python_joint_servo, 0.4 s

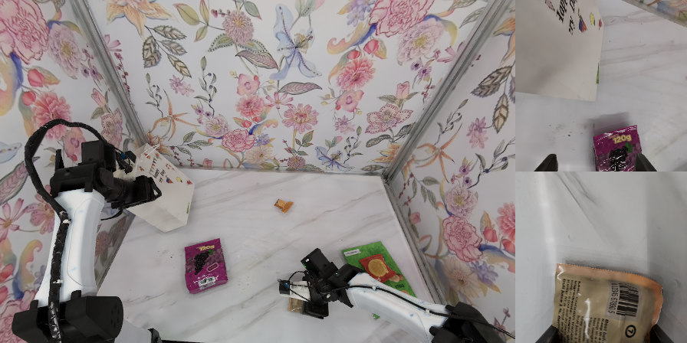R joints 39 82 39 -35 -12 -45, 172 -117 18, 1 30 -95, 100 -9 -1, 59. L joints 16 92 107 -76 16 -2, 357 361 293, 52 -14 -84, 18 -95 27, 57. Camera -44 23 834, 69 3 -72, 5 -100 0
right.servo_j([0.673, 1.426, 0.680, -0.618, -0.215, -0.783])
right.gripper.move(0.059)
left.servo_j([0.286, 1.605, 1.860, -1.333, 0.287, -0.043])
left.gripper.move(0.057)

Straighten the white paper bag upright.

right.gripper.move(0.057)
left.servo_j([0.440, 1.757, 2.107, -1.428, 0.488, 0.080])
left.gripper.move(0.056)
